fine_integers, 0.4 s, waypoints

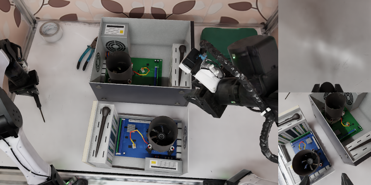R 224 -118 358, 36 54 -76, 82 -57 -2, 40. L 354 440 63, -12 -5 -99, 37 -93 0, 18. Camera -3 1 857, 41 2 -91, 0 -100 -2
22366,-11841,35767,-23661,-12303,-8663,3953,35432,44003,6291,30525,5894,-2011,1752

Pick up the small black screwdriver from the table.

22304,-10513,34712,-23943,-9431,-6706,3867,34610,37804,21692,30206,2696,7431,0
